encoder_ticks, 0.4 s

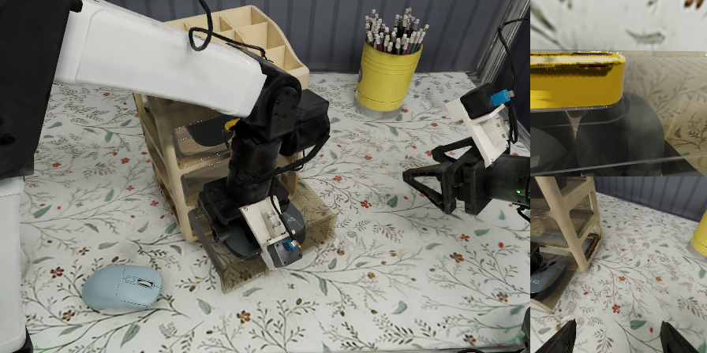R joints -8 43 18 -9 -42 -23, 250 -221 134, 69 59 -42, 64 -77 -4, 72. L joints -53 112 80 -64 -7 96, 216 52 44, 4 16 -99, -50 86 12, 62. Camera -133 30 497, 71 -3 -70, -4 -100 1
1955,2537,2252,1944,1568,1785,72,1441,3318,2957,1317,1963,3142,62

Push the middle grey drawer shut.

1959,2532,2252,1943,1570,1790,72,1440,3324,2952,1305,1973,3149,77
